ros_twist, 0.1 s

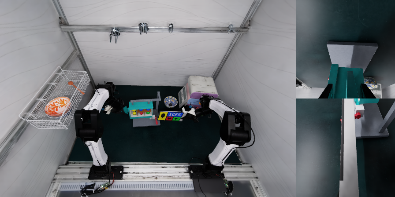R 317 -200 125, 1 79 -62, 100 0 2, 4. L 361 230 147, 2 -42 -91, 99 10 -3, 35. Camera -125 64 865, 64 -2 -76, -1 -100 1

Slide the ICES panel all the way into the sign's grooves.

right_twist: {linear: {x: 0.000, y: 0.000, z: 0.000}, angular: {x: 0.00, y: 0.00, z: 0.00}}
right_gripper: {position: 0.000}
left_twist: {linear: {x: 0.011, y: -0.006, z: 0.001}, angular: {x: 0.00, y: -0.03, z: 0.02}}
left_gripper: {position: 0.000}
